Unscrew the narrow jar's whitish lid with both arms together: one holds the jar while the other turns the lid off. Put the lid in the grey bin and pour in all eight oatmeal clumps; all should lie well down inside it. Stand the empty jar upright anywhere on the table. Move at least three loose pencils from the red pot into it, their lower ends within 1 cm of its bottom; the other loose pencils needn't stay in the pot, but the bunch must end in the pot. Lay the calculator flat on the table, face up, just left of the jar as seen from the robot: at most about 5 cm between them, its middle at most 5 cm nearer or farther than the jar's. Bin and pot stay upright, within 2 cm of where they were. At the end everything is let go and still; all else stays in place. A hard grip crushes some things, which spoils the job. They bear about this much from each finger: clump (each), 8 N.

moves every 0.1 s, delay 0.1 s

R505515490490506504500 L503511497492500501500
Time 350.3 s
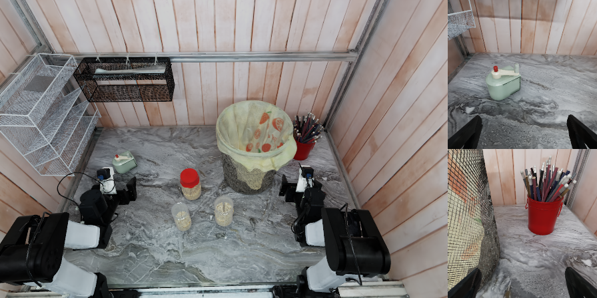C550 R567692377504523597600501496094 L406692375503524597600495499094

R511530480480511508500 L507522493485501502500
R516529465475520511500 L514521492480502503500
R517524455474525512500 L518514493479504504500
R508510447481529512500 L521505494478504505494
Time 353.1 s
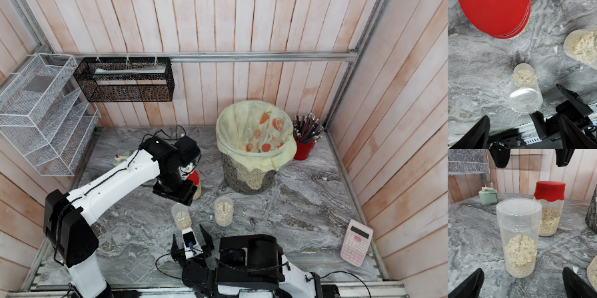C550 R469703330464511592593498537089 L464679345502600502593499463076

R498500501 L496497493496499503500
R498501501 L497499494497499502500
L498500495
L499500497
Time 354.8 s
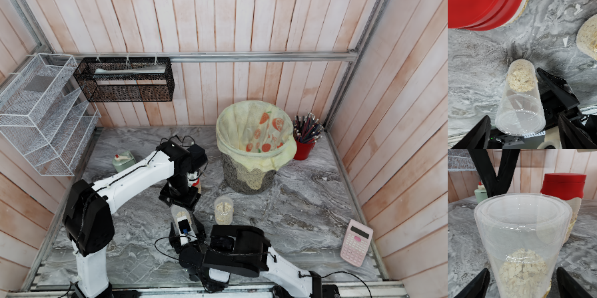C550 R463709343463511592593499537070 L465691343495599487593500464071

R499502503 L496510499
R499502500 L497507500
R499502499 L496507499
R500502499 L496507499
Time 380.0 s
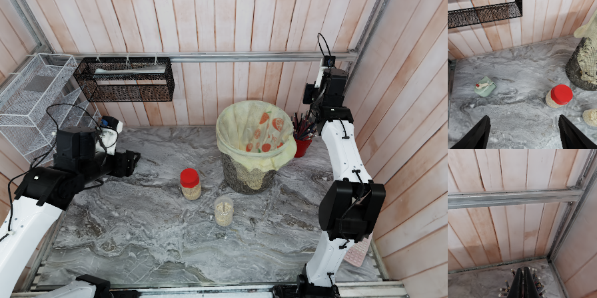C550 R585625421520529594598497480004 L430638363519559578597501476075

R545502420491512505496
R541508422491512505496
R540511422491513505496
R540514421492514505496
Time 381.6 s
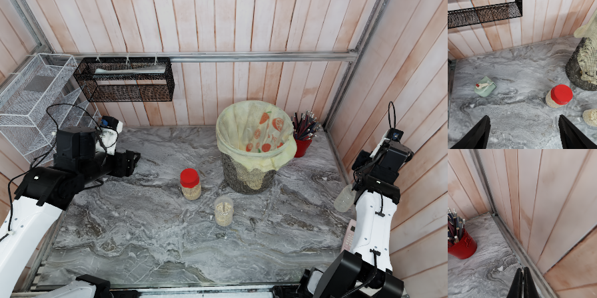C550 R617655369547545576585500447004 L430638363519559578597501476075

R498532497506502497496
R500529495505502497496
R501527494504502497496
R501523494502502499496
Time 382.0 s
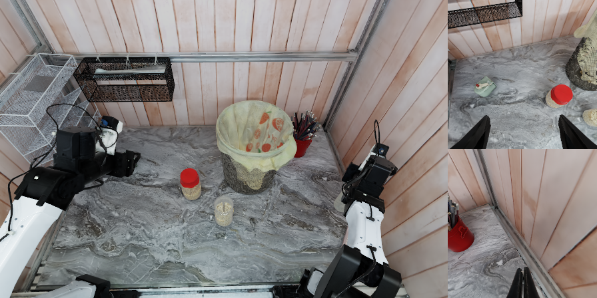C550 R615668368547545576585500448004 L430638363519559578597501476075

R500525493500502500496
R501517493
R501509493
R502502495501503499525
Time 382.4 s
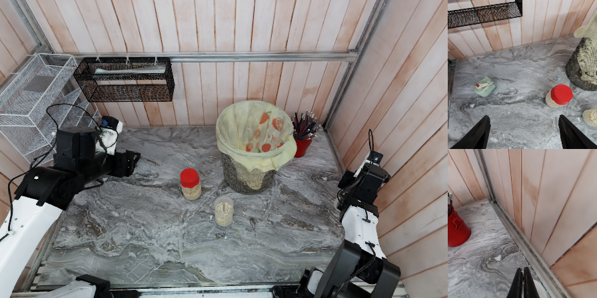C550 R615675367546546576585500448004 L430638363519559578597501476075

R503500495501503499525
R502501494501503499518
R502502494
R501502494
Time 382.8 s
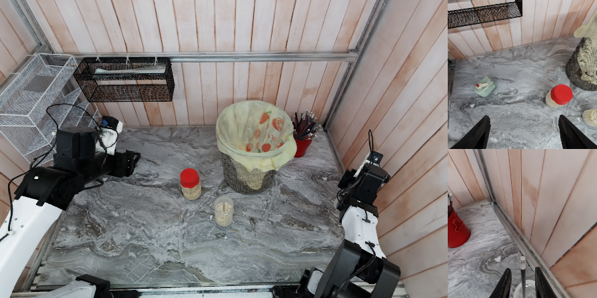C550 R615675367547545576585500447028 L430638363519559578597501476075

R501500496
R501496498
R501495499
R500497499
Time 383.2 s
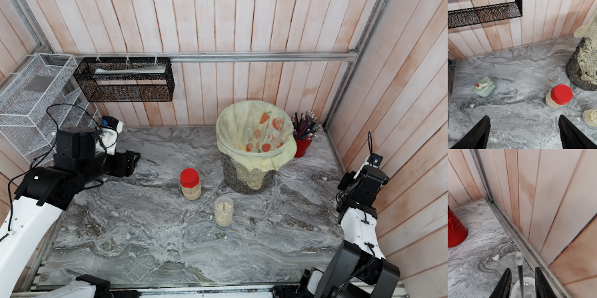C550 R615675366549545575584500445028 L430638363519559578597501476075

hold
hold
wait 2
R497495496498500503500
R495489492496501505500
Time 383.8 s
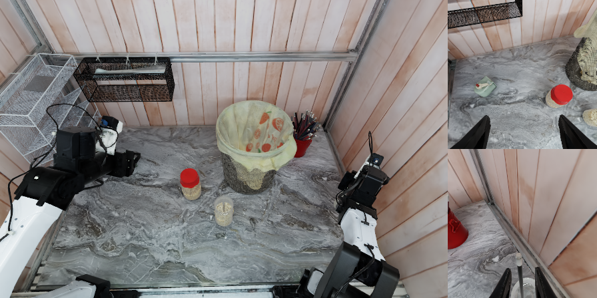C550 R615674366549545575584500445028 L430638363519559578597501476075

R489472505503499505500
R486454520511498504500
R473463542516494506495
R463478554517491509495
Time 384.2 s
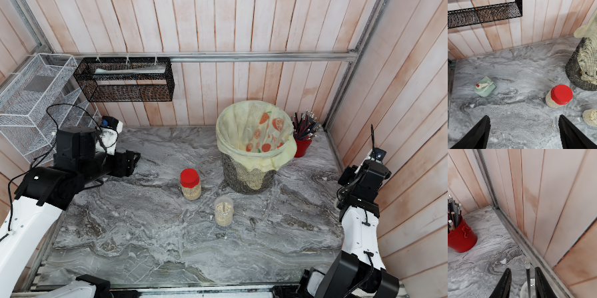C550 R610664370545540579585507448026 L430638363519559578597501476075

R456496560517489512493
R455504561517488513500
R454504558519488513500
R453504557520487512500
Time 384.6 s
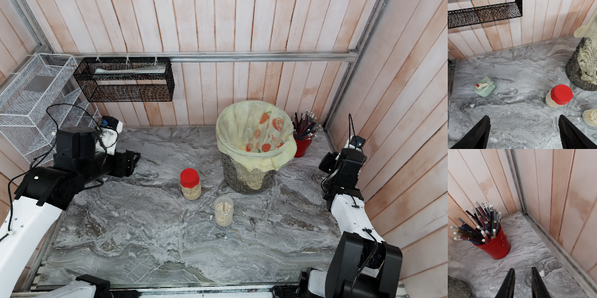C550 R595669388530535589589524461020 L430638363519559578597501476075

R457510552516487511500
R462517547512488509500
R478517538506492505500
R490512534502496502500
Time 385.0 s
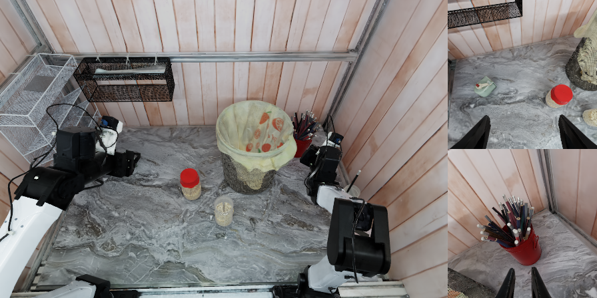C550 R582679401516531594590535473020 L430638363519559578597501476075

R498498525502498500500
R499491517503498499500
R497493509503498500500
R497497507
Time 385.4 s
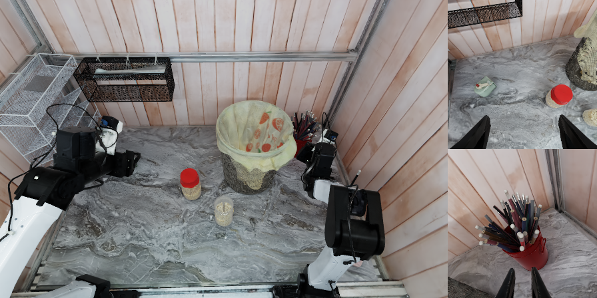C550 R583679405516530594590536474020 L430638363519559578597501476075

R497498507
R497499506
R497500506
R497500504
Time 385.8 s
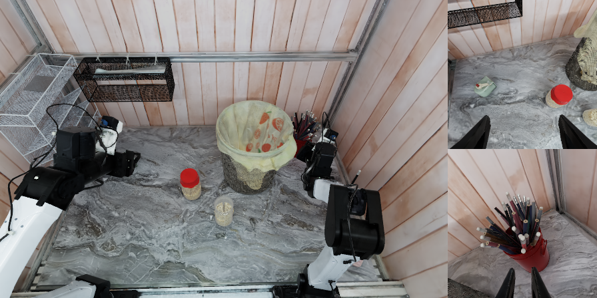C550 R582678406515529595590536475020 L430638363519559578597501476075

R498500503
hold
hold
hold
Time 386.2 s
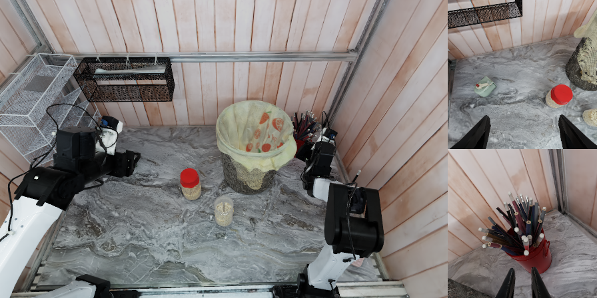C550 R582678407514528595590537476020 L430638363519559578597501476075

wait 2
R502503507
R504505514500500501500
R505507518
R506508518
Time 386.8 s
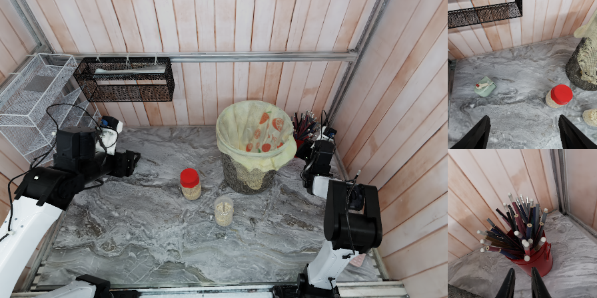C550 R582680411513529595590537476020 L430638363519559578597501476075

R505506513
R505503510
R504501505
R504499502
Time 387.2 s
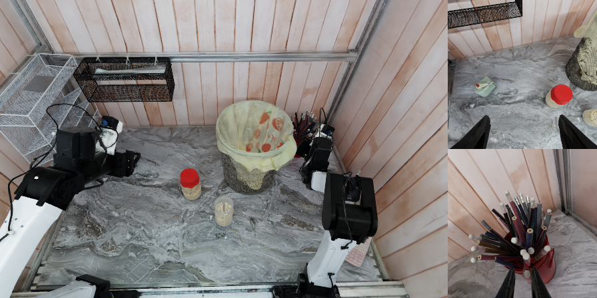C550 R583682415513529595590537477020 L430638363519559578597501476075

R503499500
R503500500
R504500499
R504500499
R503500500
R501500500
R503501500500501500480
R504502500499501500480
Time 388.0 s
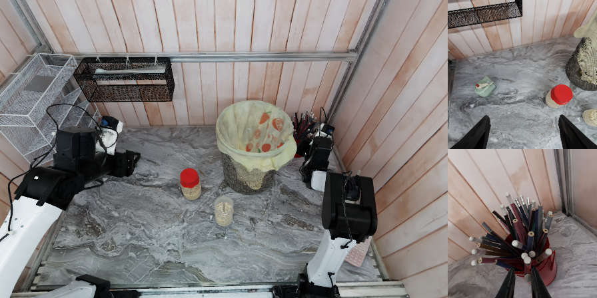C550 R583681415513528595590537477006 L430638363519559578597501476075

R504503499499500500495
R502505499498500500500
R503501495497500500500
R503497491496499500500
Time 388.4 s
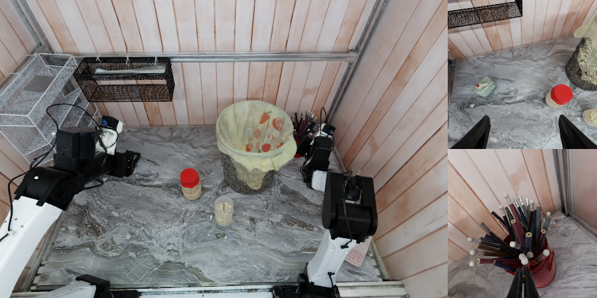C550 R583681415513528595590537477005 L430638363519559578597501476075

R504491486495499501496
R504485481495499501496
R505477476495499500496
R505472473496499500496
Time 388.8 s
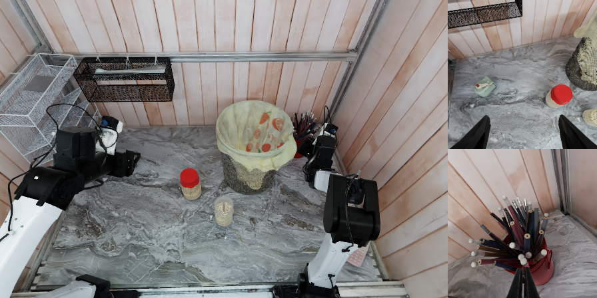C550 R585678413512531594589538476005 L430638363519559578597501476075

R506469469495499500496
R507467466495499500496
R507466464495498500496
R506465465495498500496
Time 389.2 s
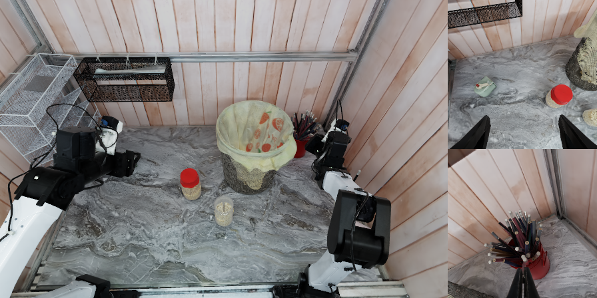C550 R588665405512531594589539476005 L430638363519559578597501476075

R506467464494498499496
R506467464493498499496
R511471457487501498496
R514474451482503498496
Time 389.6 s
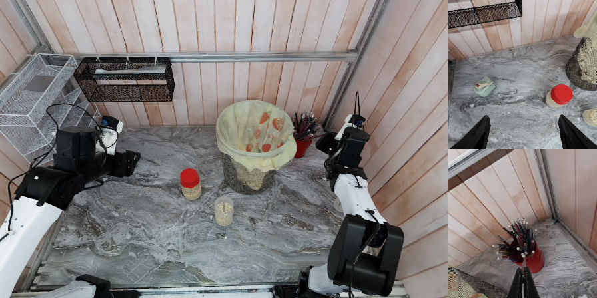C550 R592652395513533594589538474005 L430638363519559578597501476075

R519476440473506497496
R523477431466508496496
R526474425463510493496
R527475419461510491496
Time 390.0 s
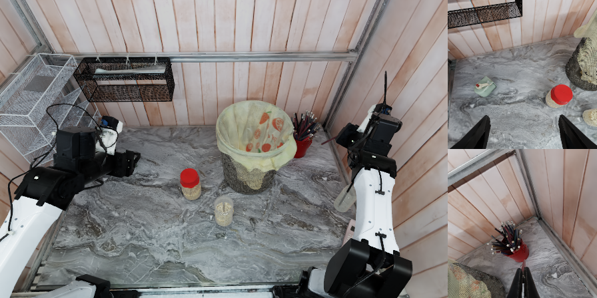C550 R602633381523547585588528461005 L430638363519559578597501476075

R527486425461509490496
R528499434461508491496
R522523457467505496496
R517536476474502499496
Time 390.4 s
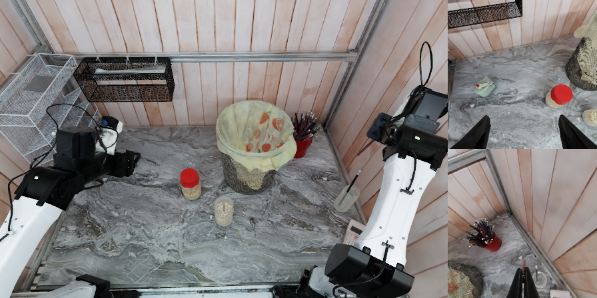C550 R613620366539561569584507447005 L430638363519559578597501476075

R511547493480500503496
R509547504485500505496
R508548506489500504496
R508547505491499503496
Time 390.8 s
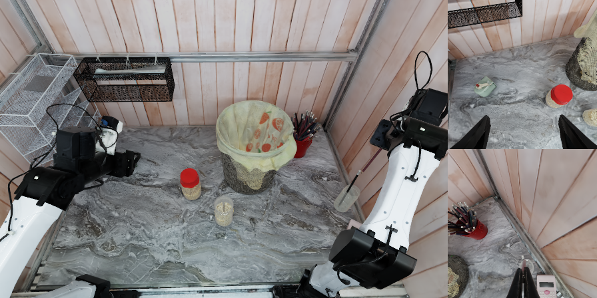C550 R616633367536573559584502446005 L430638363519559578597501476075

R507542501495499500496
R508536500
R507538498501499497496
R506535495503499496496
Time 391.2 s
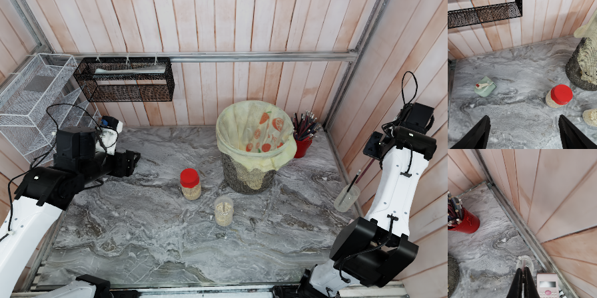C550 R620645369536573558584501446005 L430638363519559578597501476075

R500550488497500500496
R499554490496499500496
R498541494499499499496
R498532493
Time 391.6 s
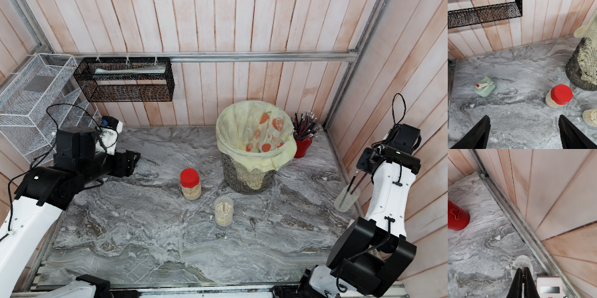C550 R619666366533579552584501445005 L430638363519559578597501476075

R497522492501499498496
R494519489499499499496
R495509491
R496503492
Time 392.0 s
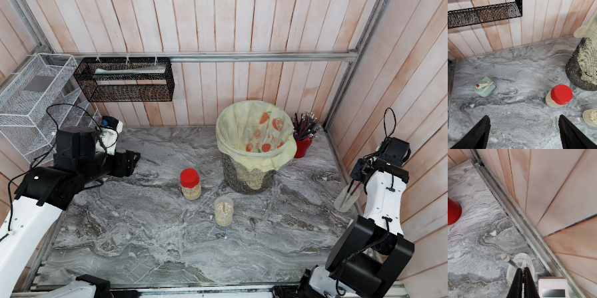C550 R618674364533579552583501445005 L430638363519559578597501476075

R497499493500499498525
R496498493500499499525
R496499492499499499518
R496500492
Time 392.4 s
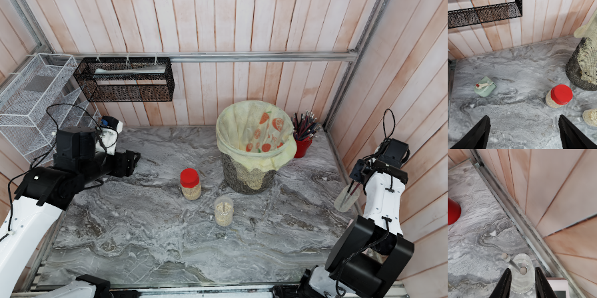C550 R618673365533578553584501445028 L430638363519559578597501476075

R496501493
R497502494
R498504495
R499504496
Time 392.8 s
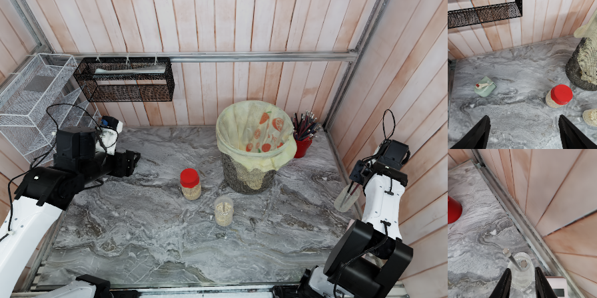C550 R618673364534578553584500446028 L430638363519559578597501476075

R499503497
hold
hold
hold
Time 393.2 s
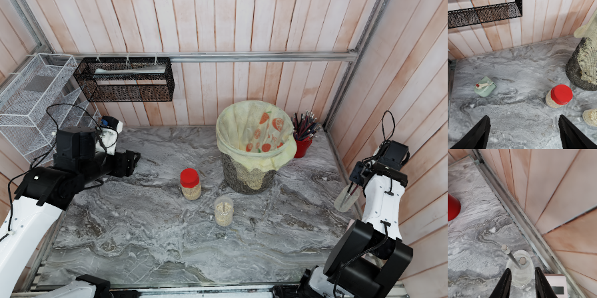C550 R617673363533579552584500446028 L430638363519559578597501476075

hold
R495488498499498502500
R489478495498496504500
R486463514507488503500
R484452534516480502500
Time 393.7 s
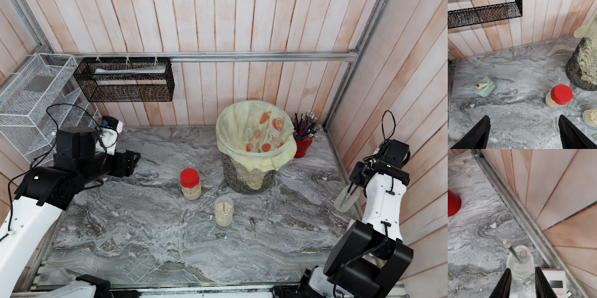C550 R616670362530580552586501448028 L430638363519559578597501476075

R477464555523470504494
R472478569525462506494
R468497579527455507494
R465507584528452507500
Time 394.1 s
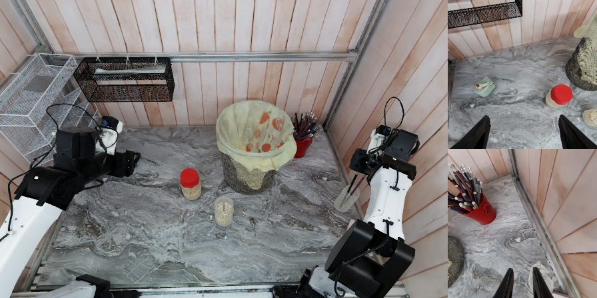C550 R610664377507569572596515477022 L430638363519559578597501476075

R465508580529454505500
R466504575530457502500
R468502568528465501500
R472502561525472500500
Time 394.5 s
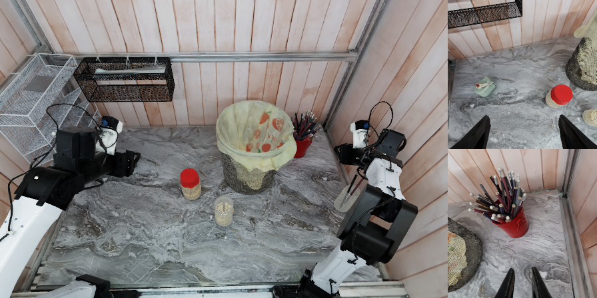C550 R602673398472553580596523518021 L430638363519559578597501476075

R476506548516481501500
R479511539508489501500
R486505526505494501500
R491500517504496501500
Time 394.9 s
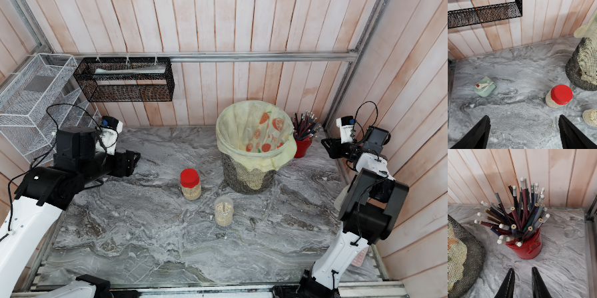C550 R595678409461545580592522533021 L430638363519559578597501476075

R497497511503498501500
R499498509503498501500
R499499508502498501500
R499500508502498501500
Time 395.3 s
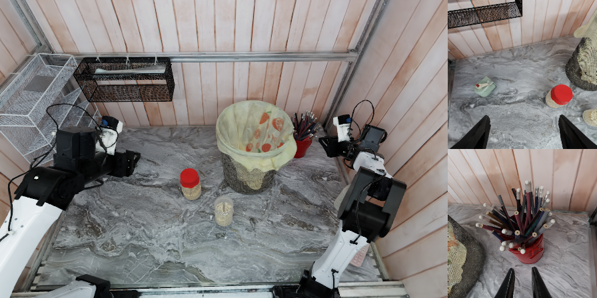C550 R595678410461544581592520533021 L430638363519559578597501476075

R498500507
R497501504
R497501502
R497500501
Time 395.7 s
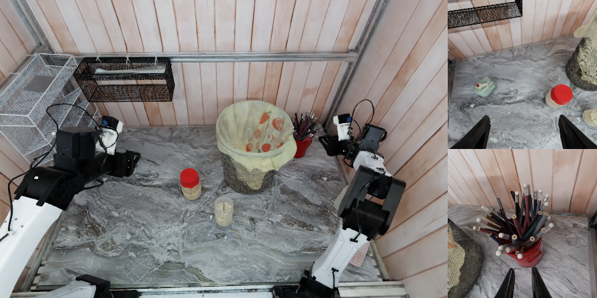C550 R595678412460543581591521535021 L430638363519559578597501476075

hold
hold
hold
hold
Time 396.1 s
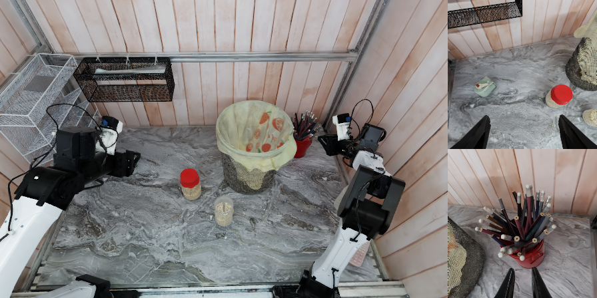C550 R594678412459543581591521535021 L430638363519559578597501476075

hold
R503501504500507502500
R506502509500514503500
R500508506498513504500
R494514500496510503500
R497509497497507502500
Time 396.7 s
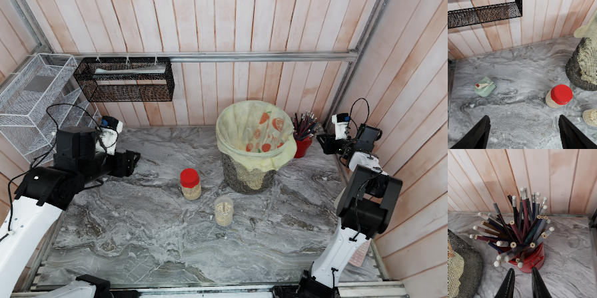C550 R593680414463542583592526528021 L430638363519559578597501476075

R501503497498506500500
R505498497500505499500
R505497497500504498500
R504497496500503498500
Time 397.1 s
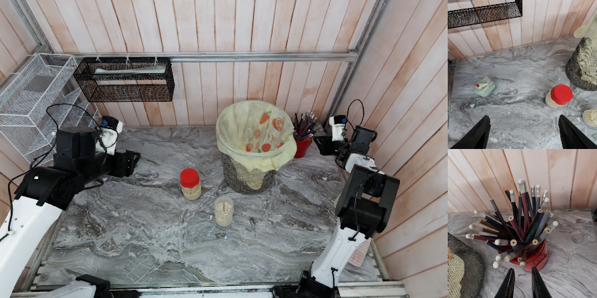C550 R592681415464543583593527526021 L430638363519559578597501476075

R503498496500503498500
R503497496
R502494497
R502491499
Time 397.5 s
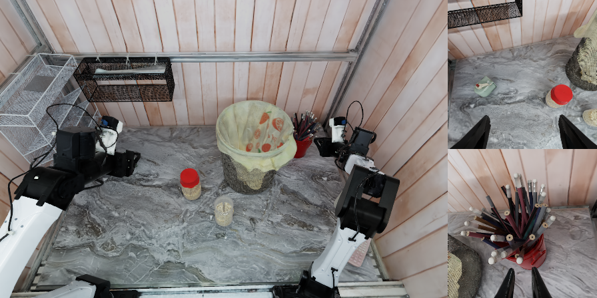C550 R593683414467545583593527523021 L430638363519559578597501476075

R501492500
R501497500
hold
R500503500
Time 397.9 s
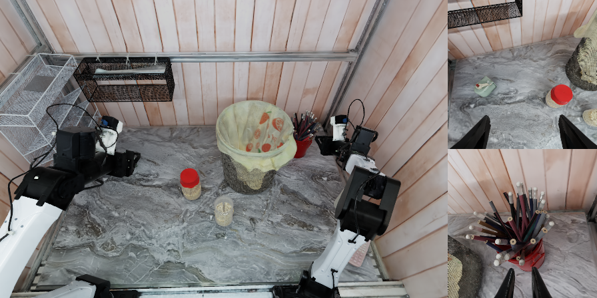C550 R593680414468543584594525523021 L430638363519559578597501476075

R500503500
R500503500
R500502500
R500502500
R500502500
R500502500
R500502500
R499502500
R499502500
R500502500
R500502500
R500502500
R499504505
R498506511
R497508514
R496508516
R496506514
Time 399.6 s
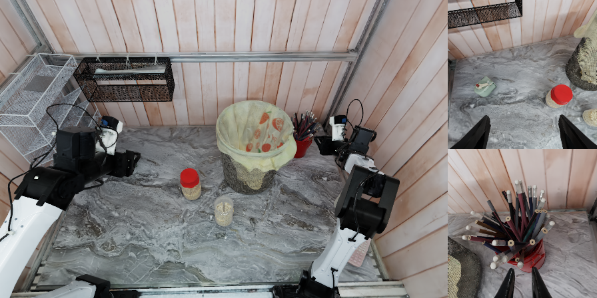C550 R592682416467544583594526523021 L430638363519559578597501476075

R497503512
R499499511
R500498509
R501498508
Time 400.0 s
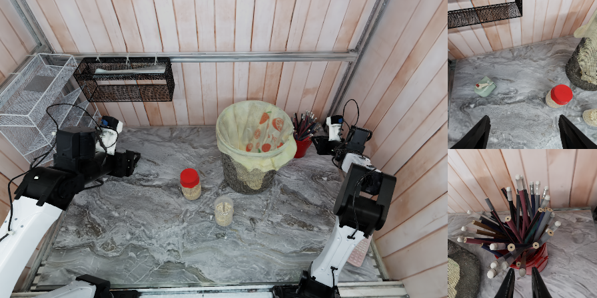C550 R591683417467544583594527523021 L430638363519559578597501476075

R501499507
R501499507
R501499507
R501499506
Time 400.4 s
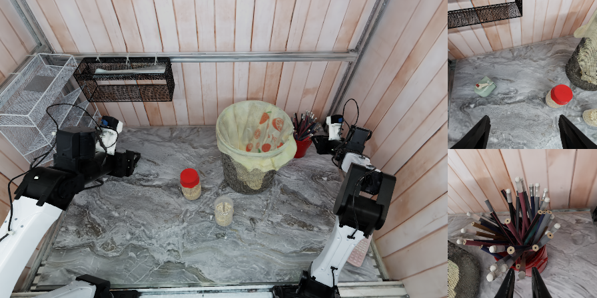C550 R591683418467544584594526523021 L430638363519559578597501476075

R500500504
hold
hold
hold
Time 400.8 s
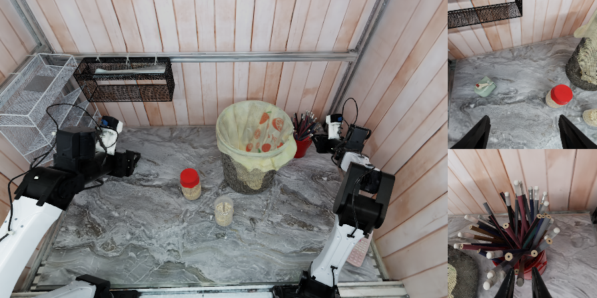C550 R591683419467544584594526523021 L430638363519559578597501476075

hold
R499500500500500500479
R498500500500500500479
R498501498499499501494
R497502497498499501500
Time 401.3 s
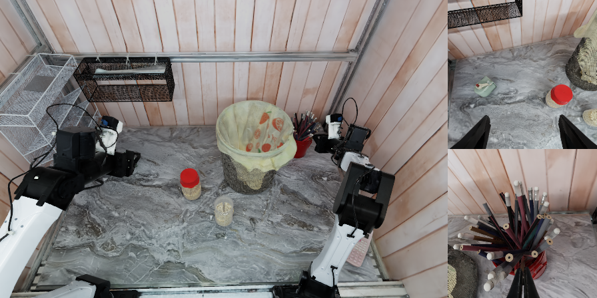C550 R591683419468543584594525523004 L430638363519559578597501476075

R499498494497499502500
R500493491496499503500
R504486488495500504496
R507480485495502504497
